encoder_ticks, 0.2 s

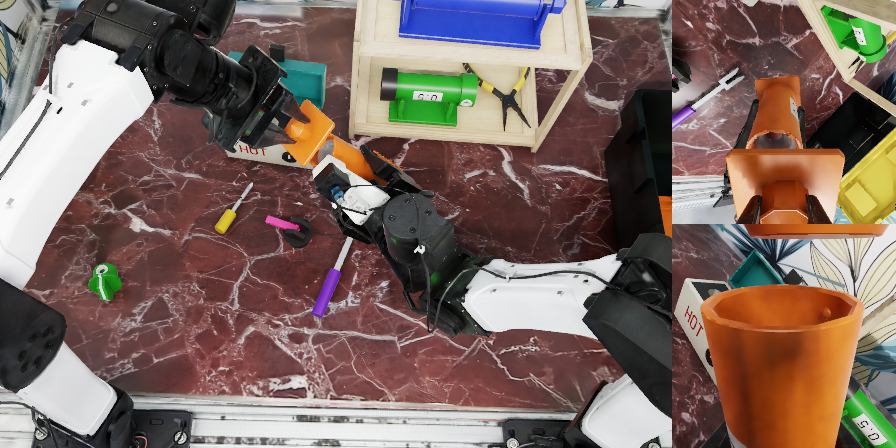R joints 51 97 37 47 24 -30, 336 -1 141, 87 43 -23, 48 -67 57, 46. L joints -23 97 99 -66 30 -73, 328 73 248, 13 -60 -79, 63 -57 53, 26. Camera -49 19 822, 41 0 -91, 2 -100 1
2626,3153,2465,2583,2318,1702,46,1786,3155,3177,1294,2385,1222,26

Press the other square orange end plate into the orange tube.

2625,3158,2472,2580,2315,1703,0,1787,3160,3161,1298,2384,1208,0
